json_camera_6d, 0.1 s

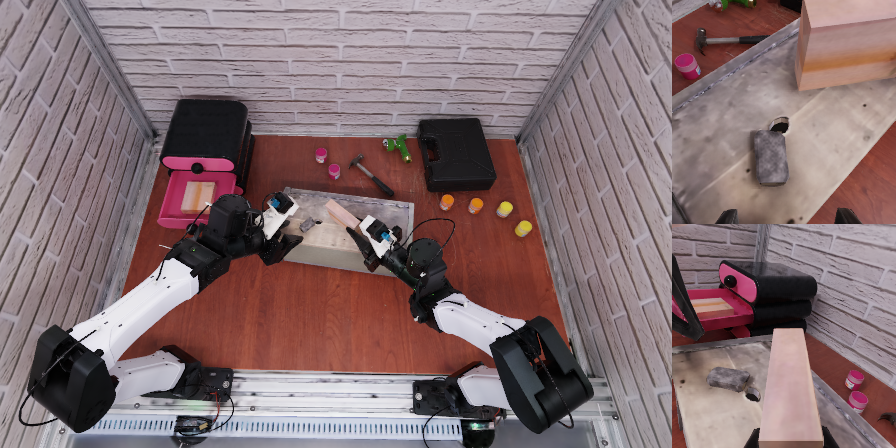R 43 7 862, -73 -57 38, 66 -73 18, 20. L -100 18 874, 65 -15 75, 61 69 -39, 46. Camera 961, 1 -48 -88
{"right": {"position": [0.043, 0.007, 0.862], "rotation": [-0.173, -0.378, -0.910, 0.662, -0.728, 0.176], "gripper": 0.020}, "left": {"position": [-0.100, 0.018, 0.874], "rotation": [0.454, -0.712, -0.536, 0.614, 0.685, -0.391], "gripper": 0.046}}

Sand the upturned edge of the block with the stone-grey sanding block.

{"right": {"position": [0.051, -0.002, 0.866], "rotation": [0.011, -0.505, -0.863, 0.747, -0.569, 0.343], "gripper": 0.005}, "left": {"position": [-0.104, 0.006, 0.872], "rotation": [0.418, -0.713, -0.562, 0.655, 0.665, -0.357], "gripper": 0.046}}
